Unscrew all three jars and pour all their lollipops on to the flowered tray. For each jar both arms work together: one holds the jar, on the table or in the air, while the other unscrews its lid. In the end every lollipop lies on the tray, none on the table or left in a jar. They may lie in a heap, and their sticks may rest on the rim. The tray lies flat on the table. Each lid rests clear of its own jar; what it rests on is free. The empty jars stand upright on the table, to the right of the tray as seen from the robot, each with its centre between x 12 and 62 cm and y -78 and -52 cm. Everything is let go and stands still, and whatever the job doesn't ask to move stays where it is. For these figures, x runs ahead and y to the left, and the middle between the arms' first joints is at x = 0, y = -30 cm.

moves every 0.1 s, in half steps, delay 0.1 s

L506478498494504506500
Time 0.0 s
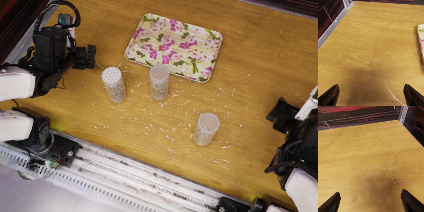C565 R594660328537546581589505455093 L438666382509556582599503487093

L512456493486508514500
L522424490478516523500
L529408485475520530500
L528424471464522536500
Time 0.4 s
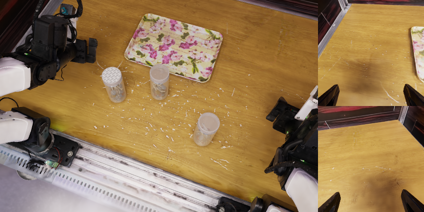C565 R594660328537546581589505455093 L441656383511559580598506482093

L522448456456524542500
L524468449452524545500
L526478444452526545500
L536486440454528542495
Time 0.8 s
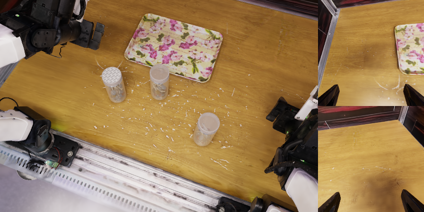C565 R594660328537546581589505455093 L450642381512572569593516466093

L540486441457528539495
L546496441460526536500
L551504441462526535500
L532510452470518528500
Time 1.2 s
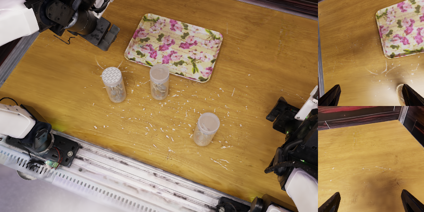C565 R594660328537546581589505455093 L462639374511585551582522447089

L534510454473518525500
L541506453471518521500
L543502459476516515500
L553504457473518514500
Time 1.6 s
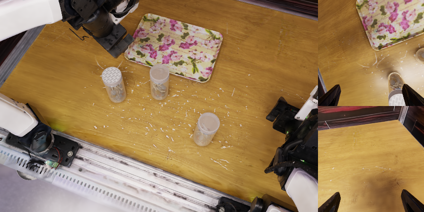C565 R594660328537546581589505455093 L471640368506592539571523434089

L551506452470520517500
L546504458473518514500
L552506456471522515495
L550508450469524515495
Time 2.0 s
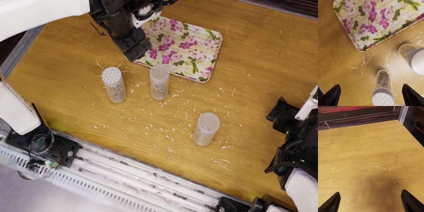C565 R594660328537546581589505455093 L482641364505596527562518424088

L548506455473522514500
L545508454472524512500
L536508457474522511500
L532504461476520511500
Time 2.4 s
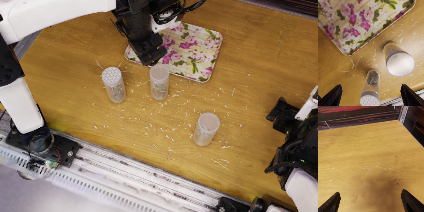C565 R594660328537546581589505455093 L492642359504599516553511416084

L528506464479518512500
L514504469483514511500
L508504474484512510500
L504504475486510509500
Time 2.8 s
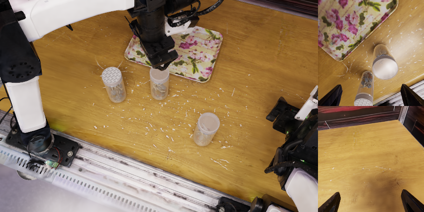C565 R594660328537546581589505455093 L499642356504600509546506411084

L507504478488510509500
L509506478488510509500
L507506478488508509500
L507504478488508509500
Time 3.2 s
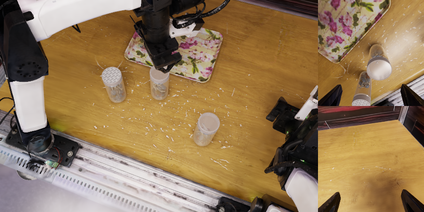C565 R594660328537546581589505455093 L501643354504600505542503409084

L506504481488508509500
L500504483490506508500
L495504485493504509500
L489504487493504509500
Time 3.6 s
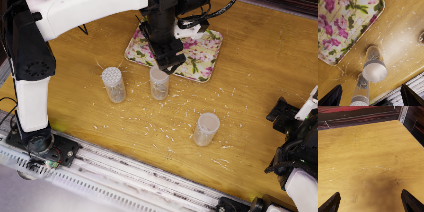C565 R594660328537546581589505455093 L503643353503600502540501408084

L490504489495502508500
L491504488495502508500
L492504490495502508500
L492504490496502506500
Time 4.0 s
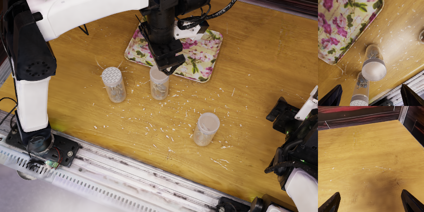C565 R594660328537546581589505455093 L503643352502600501539500408084

L494502494
L494500496
L497500497
hold
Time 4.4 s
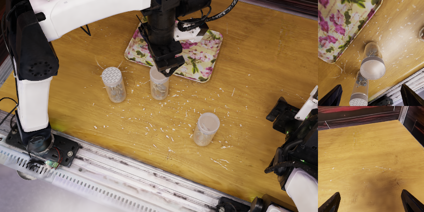C565 R594660328537546581589505455093 L502643351500600500539500408084

hold
hold
L499516498500506500495
L497534497500510500495
L497546497500516500494
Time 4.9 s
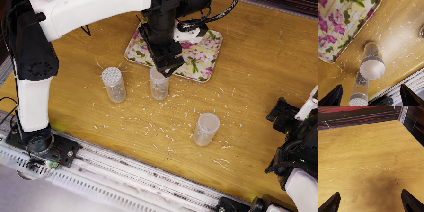C565 R594660328537546581589505455093 L502645351499600499537500407081

L502540499502518495500
L510524503505516490500
L512514504507514489500
L512502504506510487500
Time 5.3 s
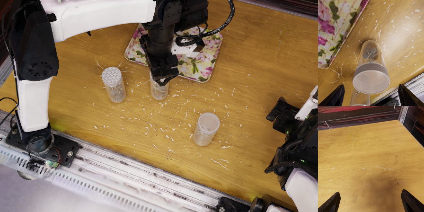C565 R594660328537546581589505455093 L500654350495600497530499405077

L510498505507510489500
L506498504505510490500
L506498504505510490500
L503500503505510492500
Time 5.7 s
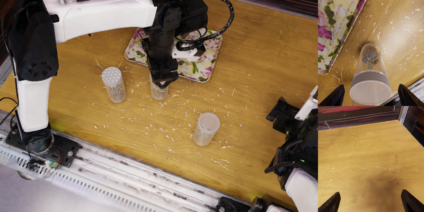C565 R594660328537546581589505455093 L501657350496600497525498403077

L506498504505508490500
L506492504505506490500
L506486504505504492500
L506482504505502492500
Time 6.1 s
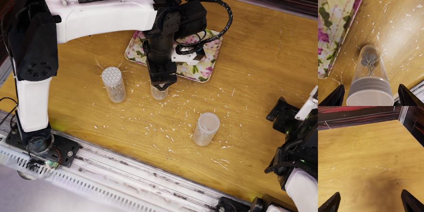C565 R594660328537546581589505455093 L501659350496600497522498402077

L503480503505500492500
L503480503505500492500
L503480503505500492500
L503484503504500494500
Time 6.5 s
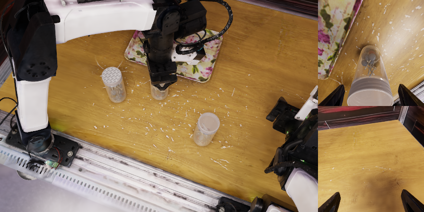C565 R594660328537546581589505455093 L501658350498600498521499402077

L501492502
hold
hold
hold
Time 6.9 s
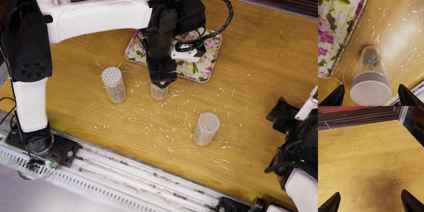C565 R594660328537546581589505455093 L502657350500600499521499402077

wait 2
R496476501500492494500 L500502500500500500460
R494454502500484487500 L500502500500500500460
R481428507501470480500 L500502500500500500460
R472412512503460478500 L500502500500500500460
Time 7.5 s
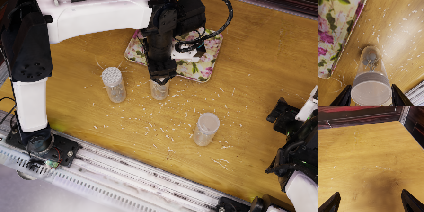C565 R593658327536544582591503458093 L502657350500600500521500402055

R456422514500450477500 L500486500501500496460
R445438512496446478500 L503470501503502490460
R434454511495442481500 L508440504506506483490
R429456511498442482500 L513414506509508473490
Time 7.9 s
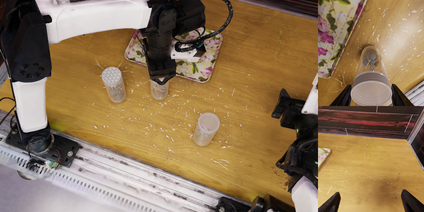C565 R589645329523538589597493478093 L502656350501600500520500402055

R446468509500456487500 L513424506507506478490
R448468508502458489500 L522416509507508472490
R446466509502458489500 L529412509505510468490
R452464509505462490500 L526420508502508471490
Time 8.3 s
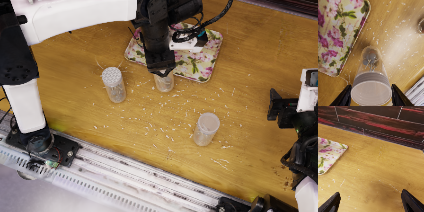C565 R581642330506539592599487499093 L504646350512599504516502401055

R448460510507460489495 L532410512502508465490
R442466510507458491495 L538404518503510461490
R446470509505460492500 L534414517502508465490
R438466510507454491500 L540410517503510461490
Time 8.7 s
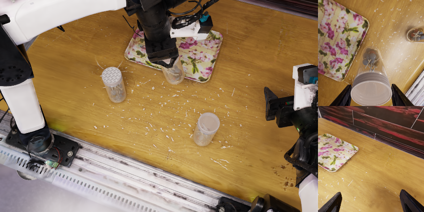C565 R575638331492537592597483516089 L507635351525597505512502401055

R430462513509450490500 L547406517504512458490
R418460515511444490500 L547412517504510458490
R410462516511442490500 L545416518505510460490
R407464519514442491500 L533438514504506469490
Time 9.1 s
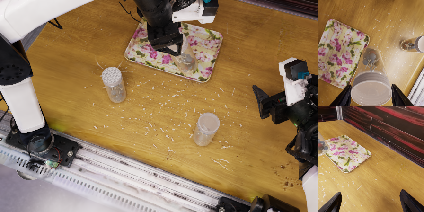C565 R566635334473535589591478536089 L512626353538592504508501400055

R403466520514442491500 L523452511503504478490
R403470527514444493500 L519462510502502482490
R405466532516448492500 L517464511503502484490
R420466531517458494500 L515464512503502484490
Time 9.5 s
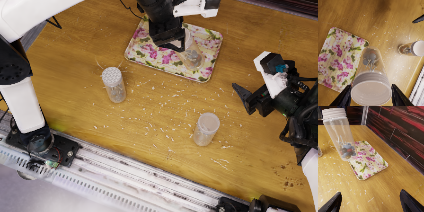C565 R552633337450535579576475559089 L514623353543590503506500400055

R423470534518466496500 L515466512503500484490
R423476539518470496500 L512472510504500488490
R418480545516470496500 L508482505503500490490
R445478537514480497500 L505488502
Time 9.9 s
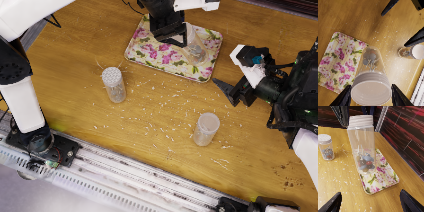C565 R539633342436534569563472572089 L515620354547588504506501400055

R453478540516488498495 L502492499
R457480541515492499495
R452486543512492498500
R460486542508496499500
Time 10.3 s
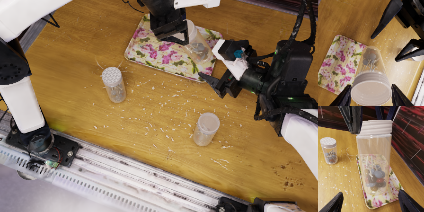C565 R530634347430532564556468577084 L516619355549587504506502400055

R472482536509498501500 L498504501
R477482532507500502500 L498504501
R481486528507500502500 L498504501
R479486525 L498504501
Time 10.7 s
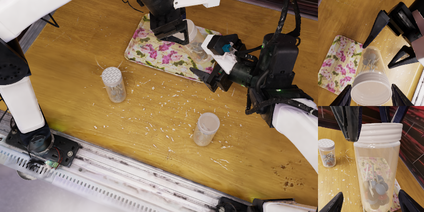C565 R526635351429532563554466577084 L516618355550587504506502400055

R481488524 L498504501
R483486523 L498506501
R483486523 L498504501
R485486523 L498504501
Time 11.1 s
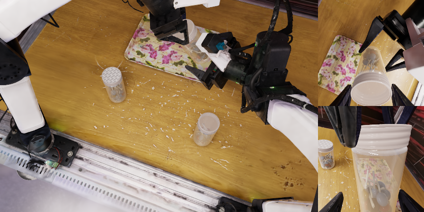C565 R523636353429531563553466577084 L516618355550587504506502400055

R490486519 L500504500
R493486515 L499504498
R496486512 L499504498
R495484510 L499504498
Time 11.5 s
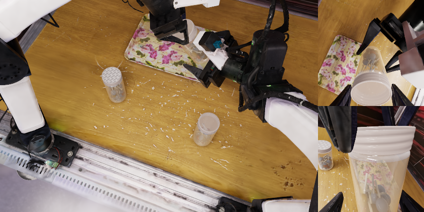C565 R522636354429531563554465577084 L516619355549587504506502400055

R495486510
R495486510
R495488508
R496494506
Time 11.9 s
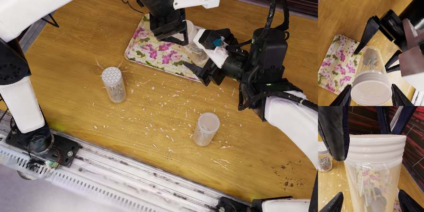C565 R522634355429530564554465576084 L516619355549587504506501400055

hold
hold
hold
hold
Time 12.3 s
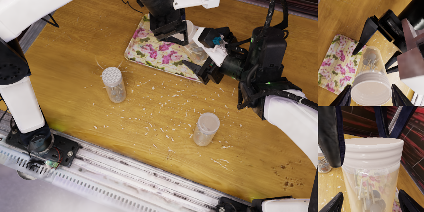C565 R522634355429530564554465576084 L516619355549587504506501400055

hold
R499500498500500500460
R499500498500500500460
R500498500500500500460
R499500498500500500460
